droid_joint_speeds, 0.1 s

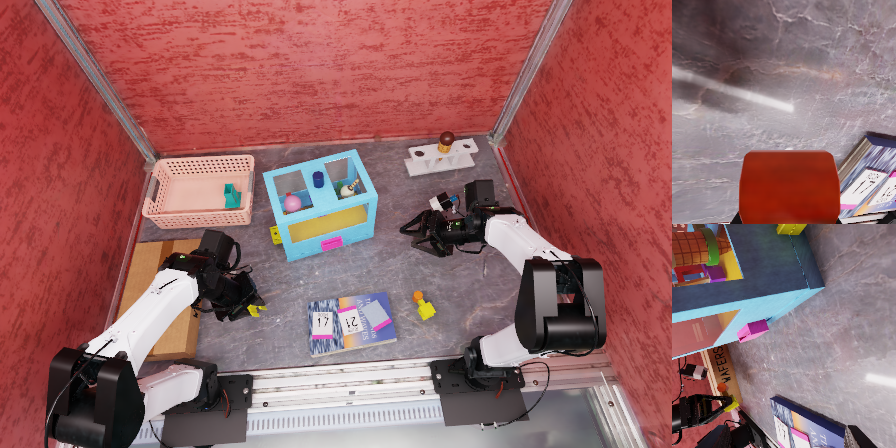R joints -3 87 51 -34 -53 27, 304 -190 120, 26 77 -58, -21 -54 -81, 56. L joints -14 70 42 -56 23 -45, 172 194 73, -1 -39 -92, 49 -80 34, 28. Camera -119 4 887, 53 -1 -85, -6 -100 -2

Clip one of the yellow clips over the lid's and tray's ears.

[0.19, -0.14, -0.31, 0.59, -0.10, -0.80, 0.36, -0.46, -0.23, -0.03, 0.16, -0.04, 0.63, 0.81]
